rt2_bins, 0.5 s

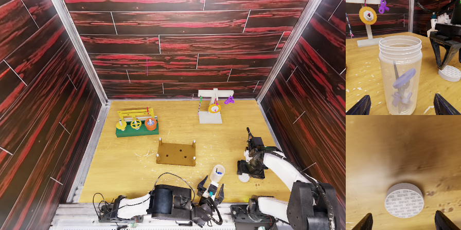R 167 -307 42, 0 1 -100, -19 -98 -1, 75. L 124 -134 59, 86 -51 -4, -51 -86 0, 73. Camera -124 62 885, 63 0 -77, 0 -100 -1

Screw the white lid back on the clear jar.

0 128 128 126 128 128 129 53 132 127 127 128 128 128 53
